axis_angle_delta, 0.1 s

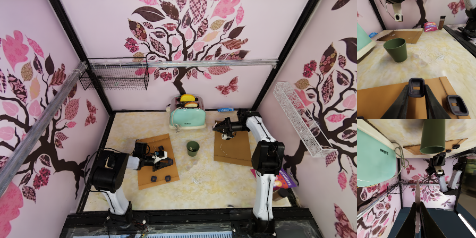R 458 -129 208, -2 98 -22, -100 -2 0, 9. L 297 132 63, 18 -92 -35, -98 -17 -6, 30. Camera -85 39 907, 65 5 -76, 8 -100 0

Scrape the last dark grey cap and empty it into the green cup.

right position: 0.0 0.0 0.0; rotation: 0.83 -0.53 0.17 0.1; gripper: 0.0
left position: 1.0 0.6 -2.2; rotation: 0.59 0.32 0.74 3.3; gripper: 1.9
